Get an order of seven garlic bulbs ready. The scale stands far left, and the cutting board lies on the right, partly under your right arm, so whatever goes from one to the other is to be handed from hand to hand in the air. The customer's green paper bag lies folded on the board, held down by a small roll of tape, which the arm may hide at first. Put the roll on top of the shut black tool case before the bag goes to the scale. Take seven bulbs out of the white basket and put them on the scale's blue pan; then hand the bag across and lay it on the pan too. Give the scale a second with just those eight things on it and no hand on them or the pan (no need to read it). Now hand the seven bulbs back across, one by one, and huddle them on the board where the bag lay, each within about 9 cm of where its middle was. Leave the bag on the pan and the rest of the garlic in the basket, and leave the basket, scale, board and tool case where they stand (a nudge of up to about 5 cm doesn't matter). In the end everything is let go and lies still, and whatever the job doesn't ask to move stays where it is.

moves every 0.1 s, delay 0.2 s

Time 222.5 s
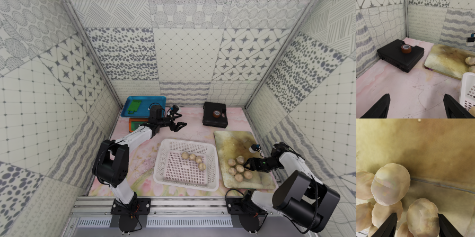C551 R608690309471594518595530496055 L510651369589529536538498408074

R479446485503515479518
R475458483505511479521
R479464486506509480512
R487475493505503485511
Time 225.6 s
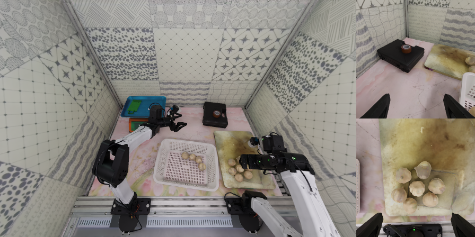C551 R595664305500595532600502496092 L510651369589529536538498408074

done
